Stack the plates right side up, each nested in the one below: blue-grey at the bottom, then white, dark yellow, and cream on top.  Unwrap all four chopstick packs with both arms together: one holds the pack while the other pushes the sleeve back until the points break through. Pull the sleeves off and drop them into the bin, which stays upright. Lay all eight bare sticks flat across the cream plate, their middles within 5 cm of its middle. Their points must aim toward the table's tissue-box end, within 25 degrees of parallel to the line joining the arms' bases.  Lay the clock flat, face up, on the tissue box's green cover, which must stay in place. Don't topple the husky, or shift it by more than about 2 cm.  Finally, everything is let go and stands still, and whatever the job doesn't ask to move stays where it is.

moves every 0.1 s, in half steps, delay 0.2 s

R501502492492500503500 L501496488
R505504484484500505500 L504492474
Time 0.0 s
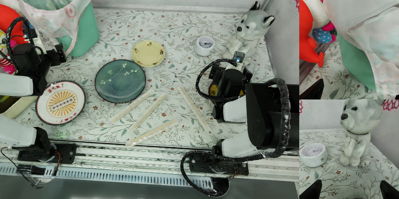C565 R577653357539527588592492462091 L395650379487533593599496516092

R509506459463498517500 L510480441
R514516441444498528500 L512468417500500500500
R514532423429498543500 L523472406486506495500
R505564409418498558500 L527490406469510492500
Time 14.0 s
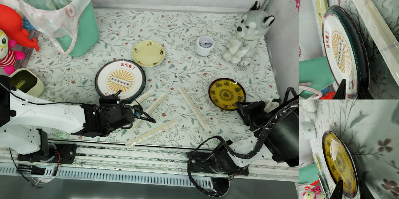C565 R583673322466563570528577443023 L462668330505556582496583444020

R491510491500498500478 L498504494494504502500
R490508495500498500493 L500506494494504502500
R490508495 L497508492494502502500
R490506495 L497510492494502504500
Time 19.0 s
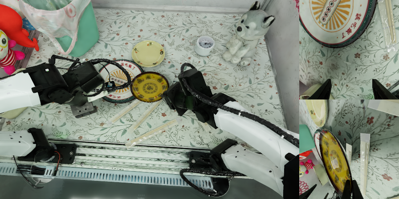C565 R504660328447572544549569446002 L439651319500596528538526411076

R395484572527510510498 L461476493479498453506
R407484567525510510498 L471480490485502459500
R416486562525510510498 L483488487492508467500
R438482555523512510498 L499496484495514480500
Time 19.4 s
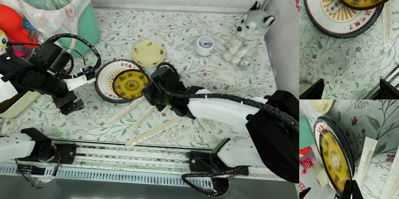C565 R487663332445571543551570450002 L430647321520596520554506416091

R455482547521512509498 L505502486497516488500
R475476542521514509498 L505506490500514496500
R487476539519514507498 L502506494502510498500
R492476535519514507498 L498506494502508502500
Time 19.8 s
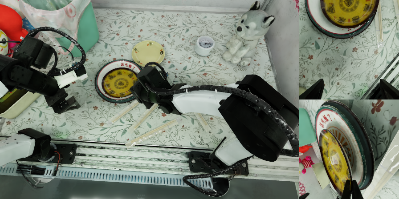C565 R479665335443569544550572452002 L431645320529594516552498415091

R494478532517514507498 L498508496502508502500
R496480532516514505498 L496506498502506502500
R496480532516514505498 L498502500
R498482528514512503498 L498500502
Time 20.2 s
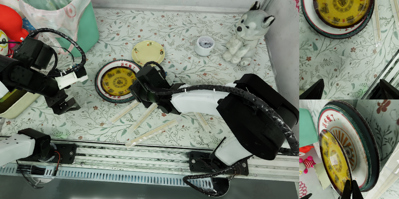C565 R479664336443568546549573453002 L430646319530594515549498413091

R498484522512508503498
R499486516508506503498
R499492510
hold
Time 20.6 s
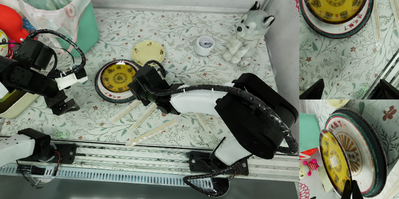C565 R478662339444564552546577455002 L430646319530594515548499412091

hold
hold
hold
hold
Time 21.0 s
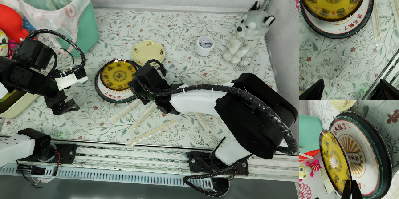C565 R478661340444563553545577455002 L430646319530594516548499412091

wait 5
R502510496
R502518496
R502532494
R502542494
R503540492
R505534492
R503516492
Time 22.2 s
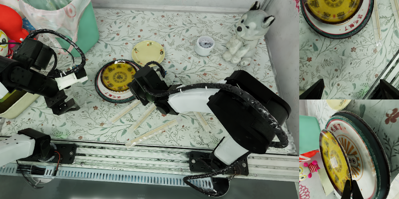C565 R478667340445565553546576455002 L430646319530594516548499412091

R502508494
R503506492
R503508492
R503508492498500498514
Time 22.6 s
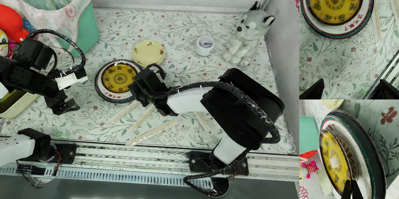C565 R478667340444563553545577455002 L430646319530594516548499412091

R503506492498500498506
R504504494498500498511
R504504496498500498505
R504500496498500498509
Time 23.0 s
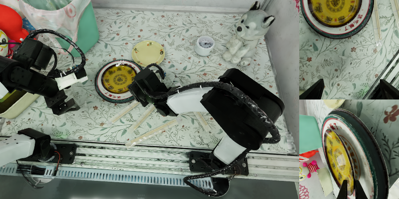C565 R477667340443563553545578456010 L430646319530594516548499412091

R506498494
R513490487
R520480478
R536466465
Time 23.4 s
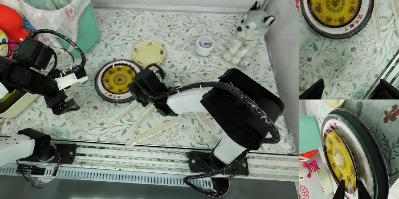C565 R477667340443563553545578456019 L430646319530594516548499412091

R549462454
R559468458493502492500
R566476467489506489500
R571490505487514487500
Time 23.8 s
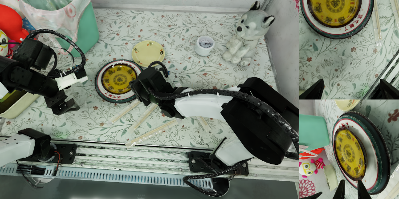C565 R481656337441558556541581459019 L430646319530594516548499412091

R575502535485520485500
R575510569485526485500
R566508583485528487500
R563522590485526489509
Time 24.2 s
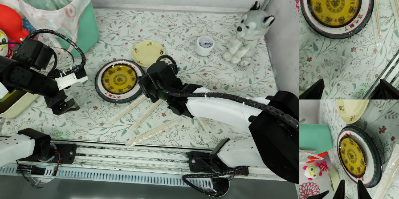C565 R490651343448560560538580453019 L430646319530594516548499412091

R563538588485526489509
R560548576487524489507
R551548568487522491500
R538542549491516493500
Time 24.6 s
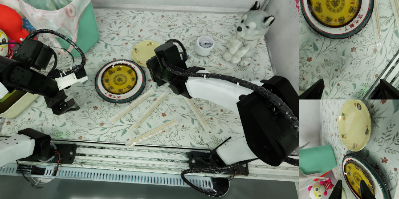C565 R498653359460564565532577444028 L430646319530594516548499412091

R529536538496512496500
R518540521498508496500
R511546515498506498500
R509542511
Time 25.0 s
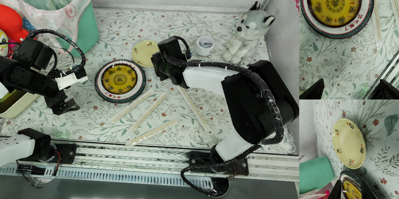C565 R502660366465567565530574440029 L430646319530594516548499412091

R511538507
R514526501
R516520499498504496500
R518520495496504496500
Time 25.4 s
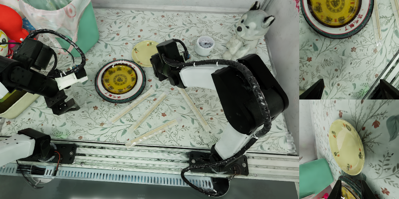C565 R501663368464566566529575441029 L430646319530594516548499412091

R520522493496504494500
R519524491494504494500
R521526490494504494500
R519524491494504494500
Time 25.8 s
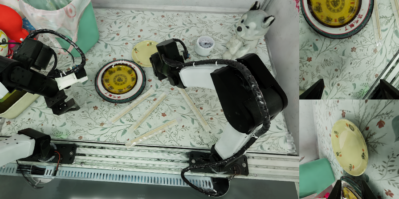C565 R500663369464565567528576442029 L430646319530594516548499412091

R514518493496504494500
R506508496
R504504498
R502504496
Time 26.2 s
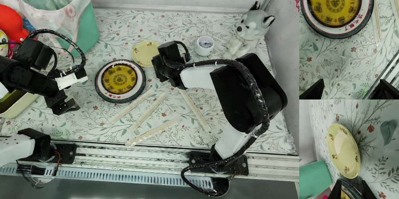C565 R503665368466567567529575440029 L430646319530594516548499412091

R500504496
R500502496
hold
hold
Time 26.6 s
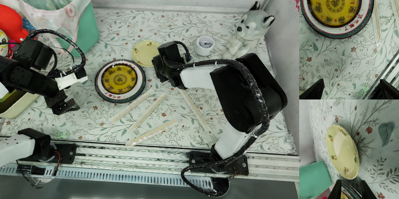C565 R503666368467567566529574439029 L430646319530594516548499412091

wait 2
R500506502
R500514502
R500530504
R501542508
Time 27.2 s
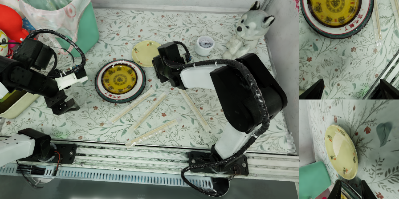C565 R503667367468568565529573438029 L430646319530594516548499412091

R499534510
R497520514506498504500
R495498518508498505500
R493494519506498506500
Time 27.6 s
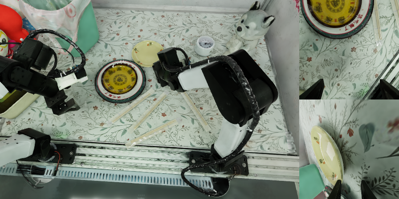C565 R504674367469570564530571436029 L430646319530594516548499412091

R490494523504498504500
R484496529504498504500
R481496536
R481498536
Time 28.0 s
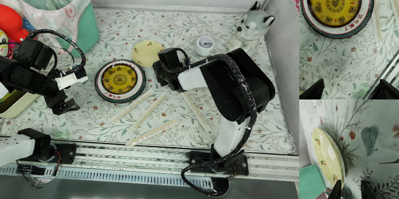C565 R504674369468569565529572438029 L430646319530594516548499412091

R486498527
R489498519
R496502506500496500495
R498506500500496500495
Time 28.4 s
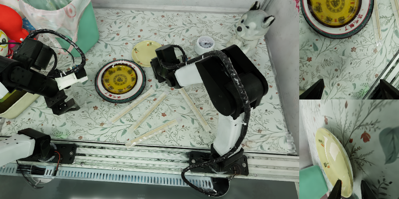C565 R502674372468568566529573439029 L430646319530594516548499412091

R500506498500496500494
R502508496
R500506498500496502476
R500504498500496502477
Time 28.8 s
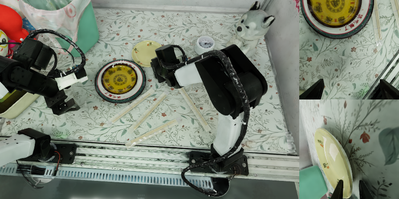C565 R502675372468568566529573438022 L430646319530594516548499412091

R498502500502496502493
R498504498
R498504498
R498504500
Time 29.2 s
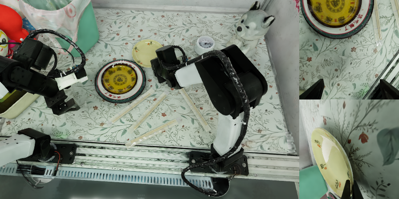C565 R502675372467568566529574439002 L430646319530594516548499412091

R500498502
R502492504
R509472509
R513450515
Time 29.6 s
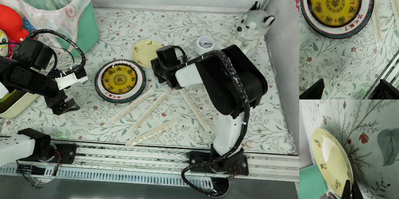C565 R502675372466567566529574439002 L430646319530594516548499412091

R515428519
R514408521
R502400524506500504498
R494402525510498505498
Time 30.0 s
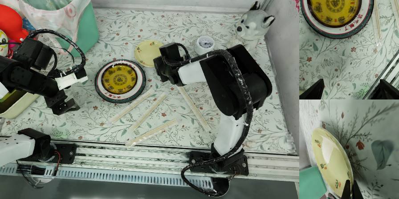C565 R506673372469571563530570435002 L430646319530594516548499412091

R491424521510498503498
R493444515508498503498
R491452515510498503498
R489448517512498505498
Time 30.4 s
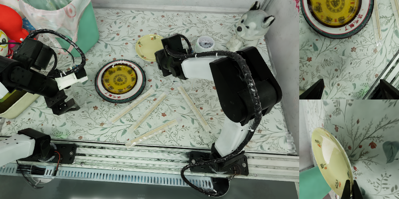C565 R506667373469572562531569435002 L430646319530594516548499412091

R487444521515498507498
R487444521515498507498
R489446521515500507498
R491460517510500505498
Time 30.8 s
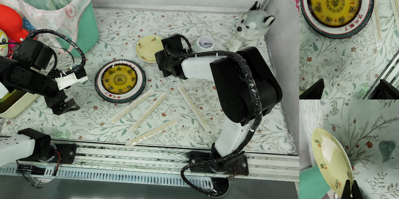C565 R506666373468572562531570435002 L430646319530594516548499412091

R495480510506500504498
R498496504
hold
hold
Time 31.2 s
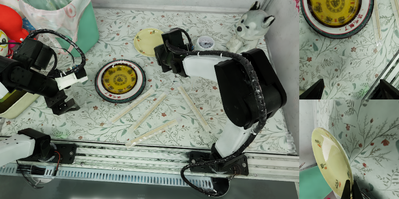C565 R505660375467568565529573439002 L430646319530594516548499412091

R493494492500498500498
R487486483500496500498
R469468460500490500498
R455454439500484500498
R438458414498478498498
R432476397494474496498
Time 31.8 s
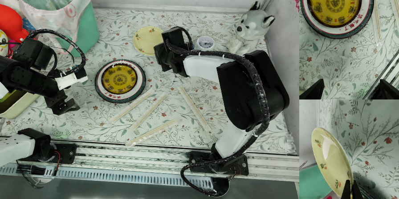C565 R502655373464566566530575442002 L430646319530594516548499412091

R431510385489472493498
R433534379487472491498
R440554386487476491498
R446562398489480493498
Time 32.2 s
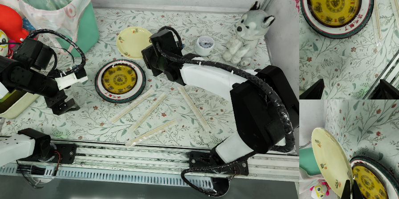C565 R489648359452564561538577449002 L430646319530594516548499412091

R458564419494486494498
R463558436498490496498
R473544460500494498498
R482540473
